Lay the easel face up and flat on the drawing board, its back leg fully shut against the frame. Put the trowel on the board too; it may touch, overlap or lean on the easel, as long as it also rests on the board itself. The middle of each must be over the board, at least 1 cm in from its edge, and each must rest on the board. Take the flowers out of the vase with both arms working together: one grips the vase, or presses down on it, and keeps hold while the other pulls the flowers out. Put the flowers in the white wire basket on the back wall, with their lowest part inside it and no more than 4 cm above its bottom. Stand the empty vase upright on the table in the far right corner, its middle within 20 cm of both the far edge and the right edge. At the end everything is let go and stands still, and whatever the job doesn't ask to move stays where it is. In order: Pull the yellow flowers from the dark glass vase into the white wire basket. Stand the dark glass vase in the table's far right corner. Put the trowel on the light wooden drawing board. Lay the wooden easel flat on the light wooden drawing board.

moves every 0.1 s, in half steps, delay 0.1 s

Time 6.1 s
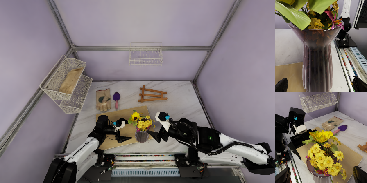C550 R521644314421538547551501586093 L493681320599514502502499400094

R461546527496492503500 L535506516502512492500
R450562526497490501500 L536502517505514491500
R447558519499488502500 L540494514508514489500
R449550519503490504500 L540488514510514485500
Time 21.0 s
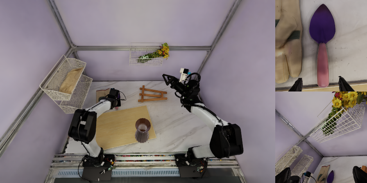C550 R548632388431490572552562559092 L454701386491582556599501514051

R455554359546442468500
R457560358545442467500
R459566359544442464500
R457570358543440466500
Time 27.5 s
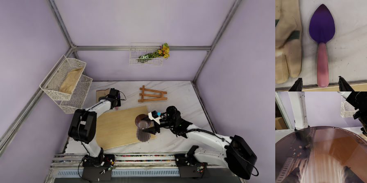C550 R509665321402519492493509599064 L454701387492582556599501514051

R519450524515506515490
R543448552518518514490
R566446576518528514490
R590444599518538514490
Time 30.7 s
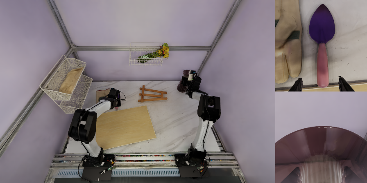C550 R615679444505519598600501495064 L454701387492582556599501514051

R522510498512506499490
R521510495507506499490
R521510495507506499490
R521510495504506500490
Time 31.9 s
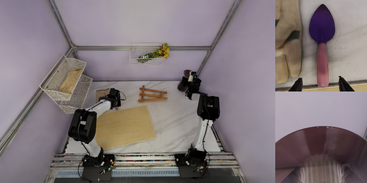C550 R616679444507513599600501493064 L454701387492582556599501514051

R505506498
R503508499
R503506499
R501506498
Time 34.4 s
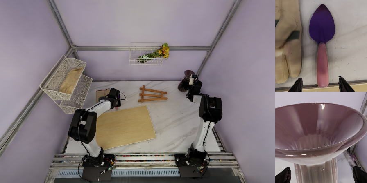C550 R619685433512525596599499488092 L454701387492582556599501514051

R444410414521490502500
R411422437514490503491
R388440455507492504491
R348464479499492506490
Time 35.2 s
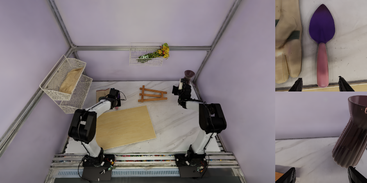C550 R585684418508538592600495493074 L454701387492582556599501514051

R346500500479508514495
R344518499475510514492
R343542494468510513494
R343550489466510514492
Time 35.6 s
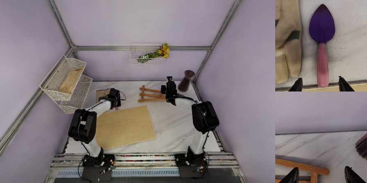C550 R559684419508548587600495493065 L454701387492582556599501514051

R343548485466510514494
R343542485467510514492
R342542482466510514494
R357542479468510513500
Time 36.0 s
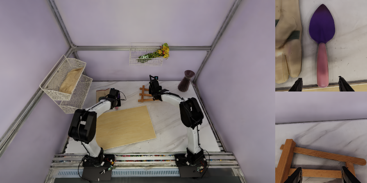C550 R533690420509561579600496492055 L454701387492582556599501514051

R373544476468510510500
R408538472473510508500
R433530473477510508500
R465522472485508508500
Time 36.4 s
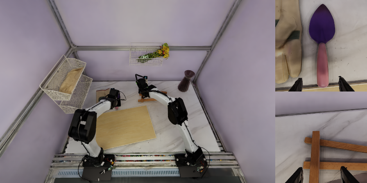C550 R517695419509570571600496491054 L454701387492582556599501514051

R477510479492506507500
R482504483495504509500
R476500490500504509500
R474496493502502510500
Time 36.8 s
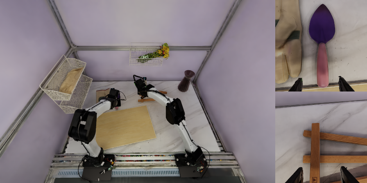C550 R517697417512573567599494489054 L454701387492582556599501514051

R473494495503502511500
R473496495502502510500
R479498498501500507500
R487500500
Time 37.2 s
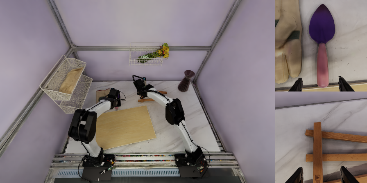C550 R514696417510573568599498488054 L454701387492582556599501514051

R496504498
R501506498
R501506498
R501506498
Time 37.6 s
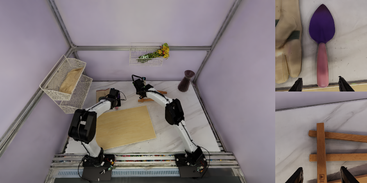C550 R514696417509573568599499487054 L454701387492582556599501514051

R501506498
R503504499
R503504499
R503504499
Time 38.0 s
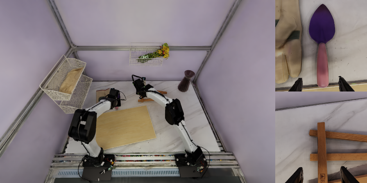C550 R514696417509573568599499488054 L454701387492582556599501514051

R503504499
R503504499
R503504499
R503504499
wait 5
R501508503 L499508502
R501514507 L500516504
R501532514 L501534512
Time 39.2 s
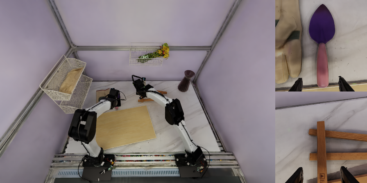C550 R514697416509574567599499488054 L454701387492582556599500514051

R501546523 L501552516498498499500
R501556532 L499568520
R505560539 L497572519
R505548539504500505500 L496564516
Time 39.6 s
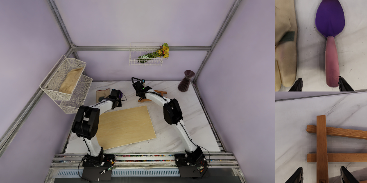C550 R514707418510575565599497488054 L455710390492583555599501514051

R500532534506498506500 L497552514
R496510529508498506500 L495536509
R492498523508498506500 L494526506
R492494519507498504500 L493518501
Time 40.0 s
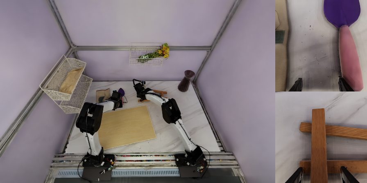C550 R515713421510575566599497489054 L455715393492582556599500514051

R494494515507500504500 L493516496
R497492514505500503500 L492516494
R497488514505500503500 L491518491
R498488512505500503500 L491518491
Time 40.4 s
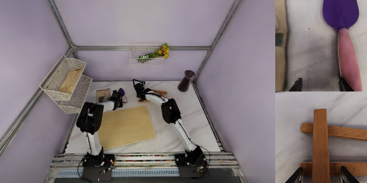C550 R515714422509575566599497489054 L455715393492581557599500514051

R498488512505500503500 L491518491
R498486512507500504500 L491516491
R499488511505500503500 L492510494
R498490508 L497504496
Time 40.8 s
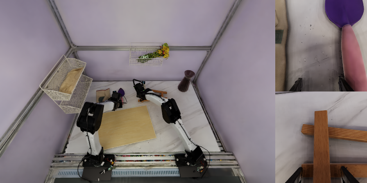C550 R514713423508573567599499489054 L454717392492583556599500514051

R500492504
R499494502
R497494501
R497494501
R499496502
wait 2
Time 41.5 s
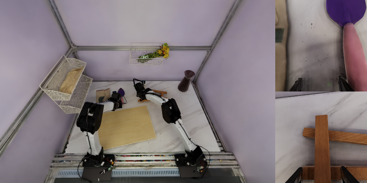C550 R514712423508573568599499489054 L454717392492583556599500514051

hold
L500488500
L499478502
L502456505500498500500
L504434514
L522416532504496500500
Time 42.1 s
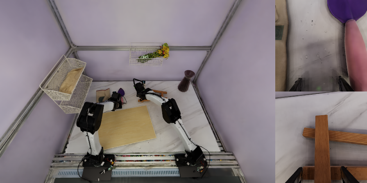C550 R514712423508573568599499489054 L454717391491584553599501514051

L537408545507494499500
L547436548507492499500
L554474544504490500500
L536524530496488503500
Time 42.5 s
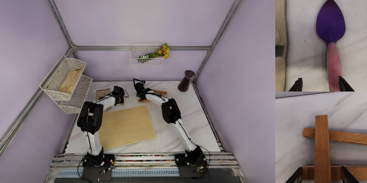C550 R514712423508573568599499489054 L461706400493581558599498514051

L519554524494488503500
L502550517496490503500
L499534520504492502500
L500508525509492500500
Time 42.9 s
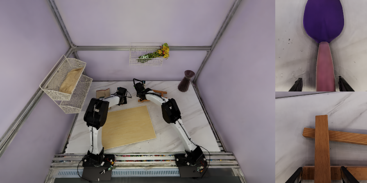C550 R514712423508573568599499489054 L463717401490585552599501517051

L500500525509494500500
L500496518506494501500
L499492515506494501500
L500488513506494501500
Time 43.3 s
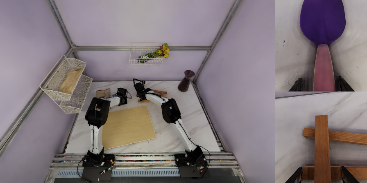C550 R514712423508573568599499489054 L464719402491584553599500517051

L500488513506494501500
L498490512505494503500
L498490512505494503500
L499490511504496502500
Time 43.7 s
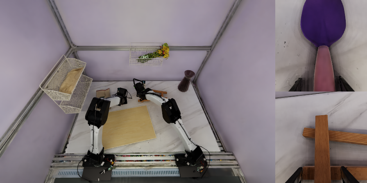C550 R514712423508573568599499489054 L463719403489583554598501518051

L500490509
L502492505
hold
hold
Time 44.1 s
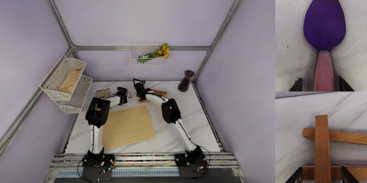C550 R514712423508573568599499489054 L463717404488582555598501520051

hold
R501500498500500500460 L503500499500500500460
R501500498500500500460 L503502499500500500460
R501500498500500500465 L501502498500500500469
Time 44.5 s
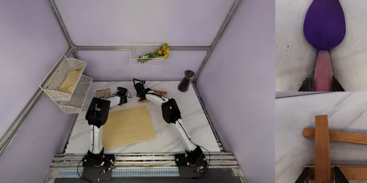C550 R514712423508573568599499489021 L463717404488582556598501520027

R499500497499500502480 L501502498500500500475
R499498497499500502480 L501500498500500500475
R499494497499500502480 L501498498500500500475
R498478495 L500482496
R496460491 L500468491
R494440486 L501448485
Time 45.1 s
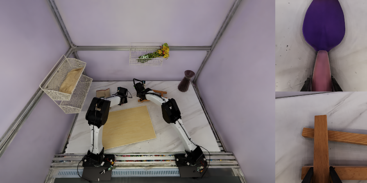C550 R515712423509574567599498489021 L464717404488583555598501520027

R491418479 L502430479
R490410481 L502422479
R486402484507502504490 L503420486506500497490
R485406490511500506490 L503436495508500497490
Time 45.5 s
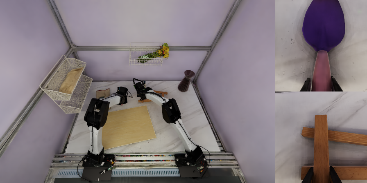C550 R516711421511577563599495489021 L464712400488584553598502519027

R484406496512500507490 L503452499506500497490
R487408502514502507490 L501462503506500497490
R488410505514502507490 L502462505508500497490
R488412505514502507490 L503460508508500497490
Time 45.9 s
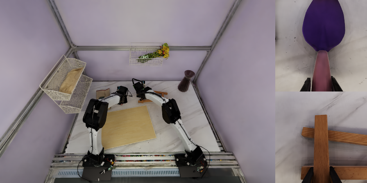C550 R515710419511577563599495489021 L464711399487585552598503519027

R487414507514502507490 L503460508508500497490
R490422506514502507490 L503462508508500497490
R493438505512502507490 L501470507508500497490
R498464504508502502490 L501486503
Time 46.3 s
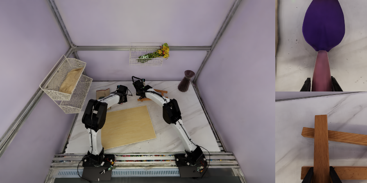C550 R513700420508574566599499489020 L464706400488583555598501519027

R503496504
R505518503 L500506500
R504524502 L500506500
R504524502 L500506500
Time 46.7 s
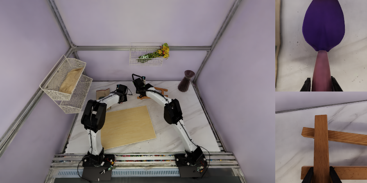C550 R513696420508573568599500488020 L464705400489582555598500519027

R502524501 L500506500
R502524501 L500506500
R502524501 L500506500
R502522501 L498506499
R502522501 L499508497
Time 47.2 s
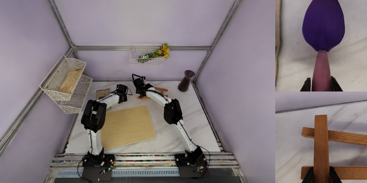C550 R513697420508573568599500488020 L464705401489582556598500519027

R502516501 L499508497
R502506501 L499508497
L497508496
L497508496
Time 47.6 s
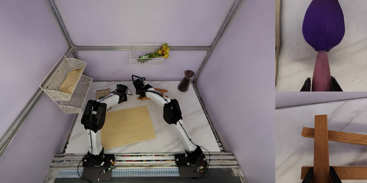C550 R513700420509574567599499488020 L464705401489582556598500519027

L499508497
L499508497
L499508497
R498498487502492501490 L496508482497506501490
R498498474500484500490 L493508467497510501490
R497490442500464500490 L486502432500524500490
R485454426505448507490 L485480413504538497490
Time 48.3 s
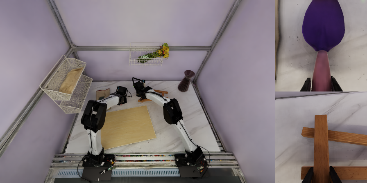C550 R516709415510577563599493493020 L462711394488585552599504516027

R470420407510426515490 L485460391511554492490
R452408398515410519490 L485456383514564491490
R445420385514398521490 L483464373514572491490
R440436378513392518490 L489474367511576492490
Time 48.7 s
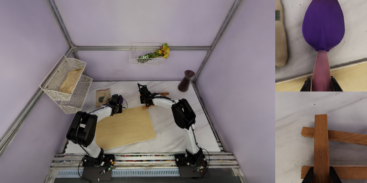C550 R519705397487578561597496526020 L456709370503585553600502492027

R439450371509390516490 L494482370511578492490
R442454365509388516490 L496490371508576493490
R446456358509390516490 L504508389506568494490
R450458351508392515490 L509524405501560494490
